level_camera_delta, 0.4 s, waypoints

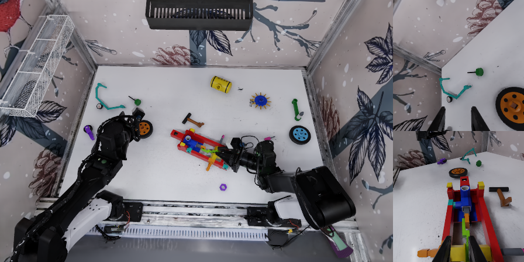R 83 815 323, -89 23 40, 43 9 90, 21. L -276 716 429, -9 31 95, 69 70 -17, 28. Camera 908, -1 89 45, 100 1 0

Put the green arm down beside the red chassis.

R497469512514500504501 L500500500500500500500
